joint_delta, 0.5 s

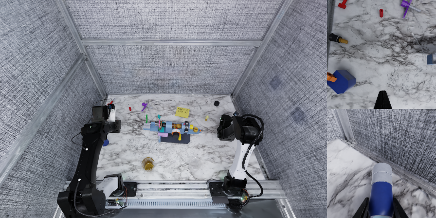R joints -7 124 45 55 40 17, 445 -465 33, 63 -72 -30, -76 -65 -1, 29. L joints 7 63 62 -52 4 6, 288 328 216, 60 0 -80, -1 -100 0, 0. Camera -132 55 878, 63 0 -78, 0 -100 0

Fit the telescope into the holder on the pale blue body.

R499417503412503502487
